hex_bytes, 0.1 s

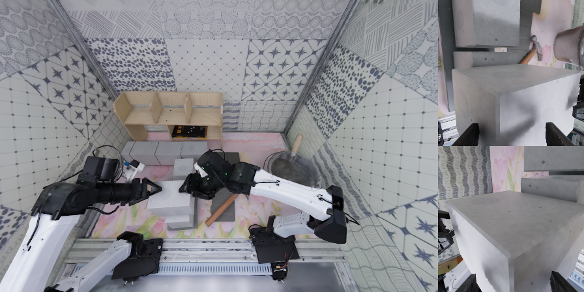R -115 533 205, -78 63 -5, 63 78 4, 61. L -243 522 202, 59 75 30, 77 -64 6, 56. Camera 804, 0 78 63, 100 0 0

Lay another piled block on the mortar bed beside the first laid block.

80580A7FB7DB8038116138098277EE7E37EC80470F
